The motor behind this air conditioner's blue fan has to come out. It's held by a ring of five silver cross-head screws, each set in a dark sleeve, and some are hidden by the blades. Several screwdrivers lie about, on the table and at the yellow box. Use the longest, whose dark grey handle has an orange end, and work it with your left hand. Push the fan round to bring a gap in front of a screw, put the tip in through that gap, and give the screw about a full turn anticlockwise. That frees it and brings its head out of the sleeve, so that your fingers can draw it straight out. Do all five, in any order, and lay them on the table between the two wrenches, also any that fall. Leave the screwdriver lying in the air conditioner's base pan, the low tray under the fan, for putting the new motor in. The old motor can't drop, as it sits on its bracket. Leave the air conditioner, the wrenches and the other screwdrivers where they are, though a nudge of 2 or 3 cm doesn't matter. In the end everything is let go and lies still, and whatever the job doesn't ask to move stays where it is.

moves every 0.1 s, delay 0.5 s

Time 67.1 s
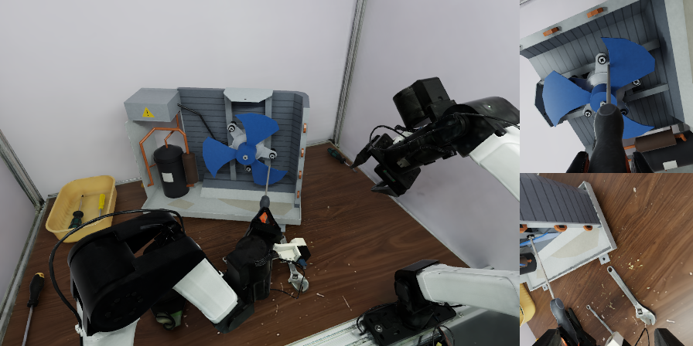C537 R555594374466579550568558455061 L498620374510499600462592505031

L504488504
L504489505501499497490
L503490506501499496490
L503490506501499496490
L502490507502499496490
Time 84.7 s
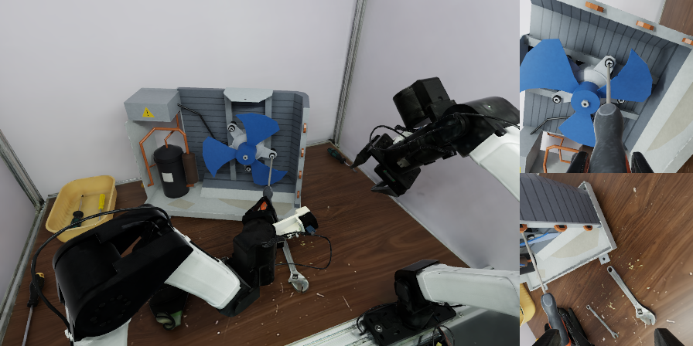C537 R555594374466579550568558455061 L500616378509502600529596495031

L500500500
L500500501
hold
hold
hold
hold
L501499501
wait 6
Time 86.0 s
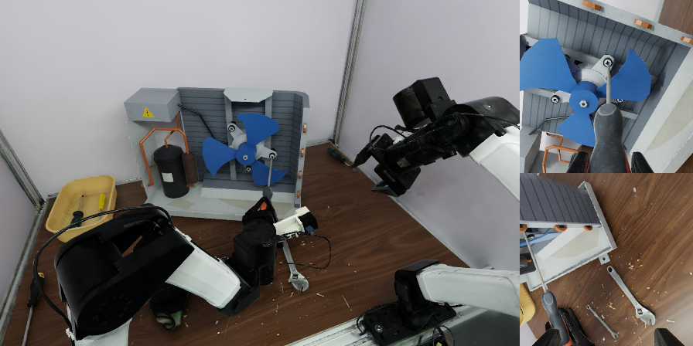C537 R555594374466579550568558455061 L500617379509502600529596495031

L500499501
hold
hold
L500500501
hold
L500501502
L500500503
L501500503
L501500501
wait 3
L500501500498500478490
L500501501496500454490
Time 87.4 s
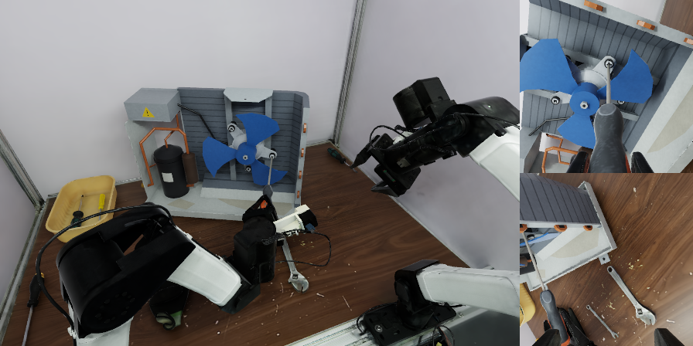C537 R555594374466579550568558455061 L500616380509502600530595496031

L500501501494500435490
L500500501493500426490
L500500501492500421490
L500500500492500418490
L499499501492500417490
L499499501492501417490
L499499501492501417490
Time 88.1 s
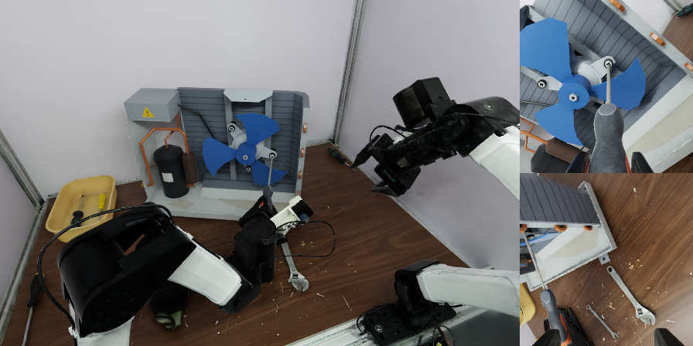C537 R555594374466579550568558455061 L500617380510502600565576492031

L498499501492501417490
L498499501492501417490
L498499501492502417490
L497499501492502417490
L497499501492502416490
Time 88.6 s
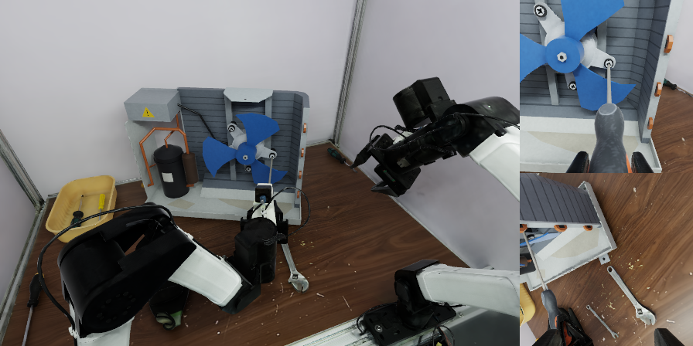C537 R555594374466579550568558455061 L501617380511502599599487490031

L497499501492502416490
L497500501492502417490
L496500499495502444490
L496500498498502471490
L496500493499502489490
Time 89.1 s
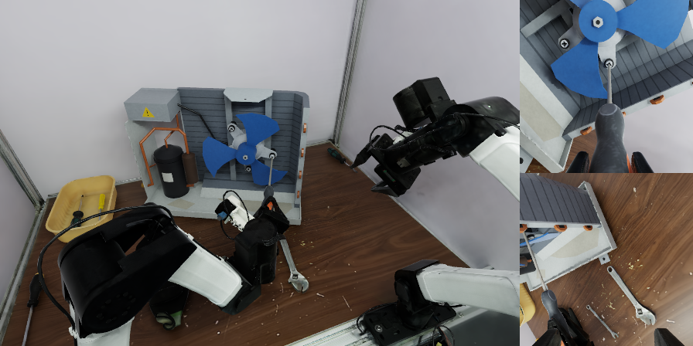C537 R555594374466579550568558455061 L501617379511501599541409497031

L496501490500502496490
L496500489
L496500487
L495498487
L495497486
